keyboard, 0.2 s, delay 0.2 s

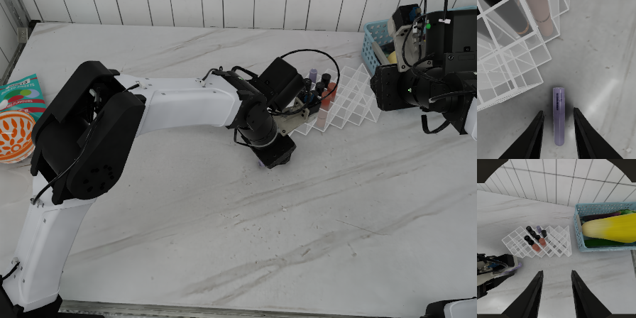R 247 537 531, -14 66 74, 98 0 18, 44. L 70 705 509, 30 91 27, 54 7 -84, 42. Camera 728, -1 82 57, 100 1 0

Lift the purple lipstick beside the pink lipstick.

L> x33
